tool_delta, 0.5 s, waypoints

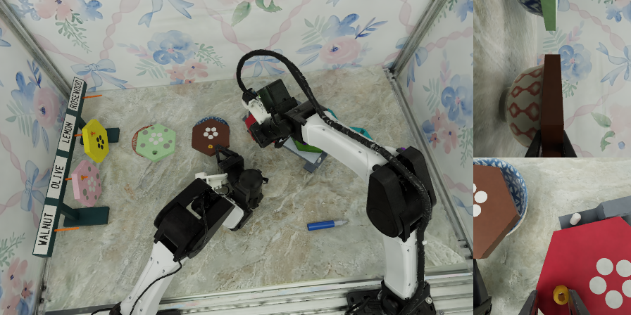R 47 745 475, -34 85 40, 78 1 62, 27. L -70 785 439, -53 3 85, -1 -100 3, 15. Camera 853, -2 88 47, 100 2 0

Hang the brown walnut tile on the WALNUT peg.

R522504462499502500502 L500500500500500500485
